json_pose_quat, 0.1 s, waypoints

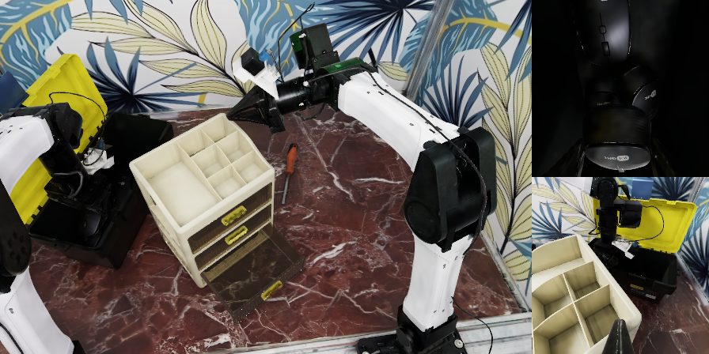R 392 -12 297, 3 95 -33, 100 -2 2, 0. L 351 313 103, -4 -1 -100, -38 -92 2, 58. Camera -120 -7 774, 60 -8 -80, -13 -99 0
{"right": {"position": [0.392, -0.012, 0.297], "rotation": [0.400, -0.579, -0.573, -0.421], "gripper": 0.000}, "left": {"position": [0.351, 0.313, 0.103], "rotation": [0.007, 0.981, -0.194, -0.019], "gripper": 0.058}}

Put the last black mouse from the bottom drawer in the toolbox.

{"right": {"position": [0.394, -0.014, 0.286], "rotation": [0.389, -0.605, -0.566, -0.404]}, "left": {"position": [0.349, 0.315, 0.081], "rotation": [-0.005, 0.980, -0.194, -0.042], "gripper": 0.072}}
